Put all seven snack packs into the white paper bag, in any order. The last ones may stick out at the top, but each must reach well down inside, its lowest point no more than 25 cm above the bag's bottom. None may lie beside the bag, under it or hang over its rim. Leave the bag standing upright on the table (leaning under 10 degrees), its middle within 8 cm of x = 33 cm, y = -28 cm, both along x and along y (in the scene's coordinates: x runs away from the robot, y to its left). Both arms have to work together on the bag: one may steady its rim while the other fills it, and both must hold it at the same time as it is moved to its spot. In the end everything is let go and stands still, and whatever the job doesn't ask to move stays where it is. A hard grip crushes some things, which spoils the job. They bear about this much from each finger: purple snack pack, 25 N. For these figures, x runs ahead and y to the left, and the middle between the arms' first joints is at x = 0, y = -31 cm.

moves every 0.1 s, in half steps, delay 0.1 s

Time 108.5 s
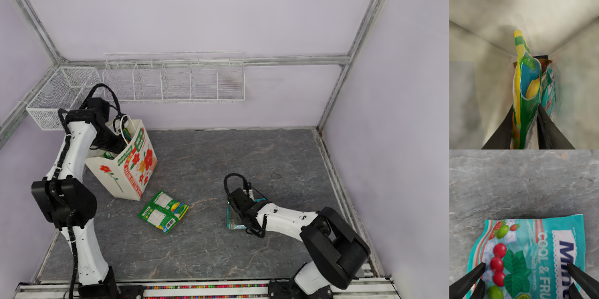C550 R520714345502589546600497500093 L397672392495594534596514476027

R497504498499498502488 L489496481500494507500
R497500498499500502488 L489494481497494508500
R498500499499500502488 L490494479497494508500
R498500499500500500488 L490494479497494508500
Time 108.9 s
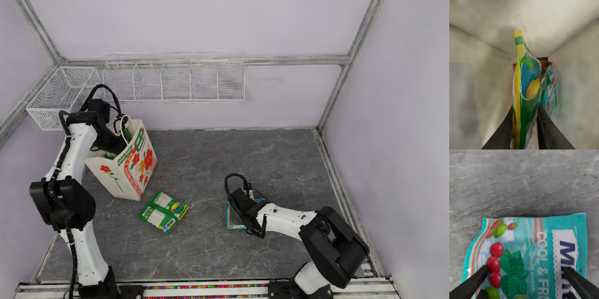C550 R520715345501589546600498501081 L397672392495593536596515477027

R498500499500500500494 L488494478496494507500
R499500497500500500494 L490494479496494507500
R499500497500500500494 L490496479494496506500
R501500498500500500504 L493498481494496506500
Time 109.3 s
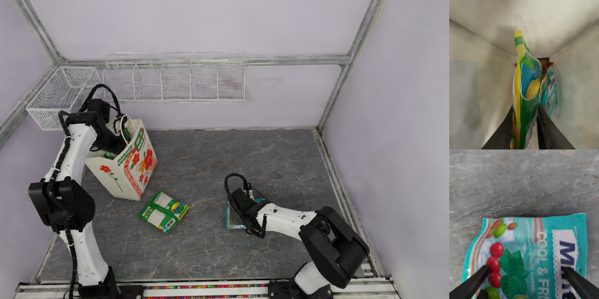C550 R520715345501589546600498501081 L396672392493593537596516478027

L496504483493498503500
L500506486493500500500
L501506491
L502506494
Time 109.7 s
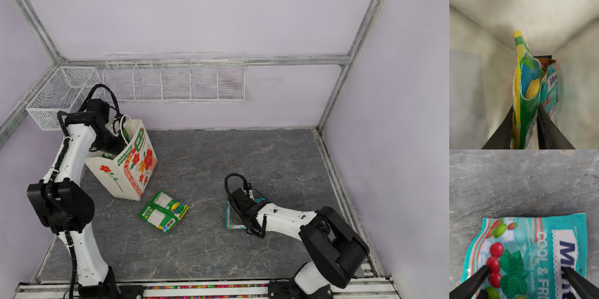C550 R520715345501589546600498501081 L395671390490593535596519479027

L504502501
L506500506
L505500508
L505500508
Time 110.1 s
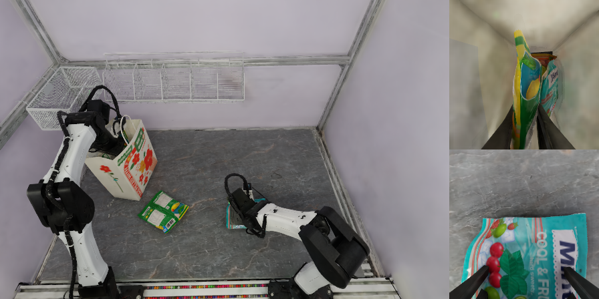C550 R520715345501589546600499501081 L395671389489594533596518479027

L505500508
L505500508
L503500507
L502500508
L502500508
R502490497 L503500507
R503478495 L501502506
R507448490 L499502504502500501522
R507418490 L498504503502500501522
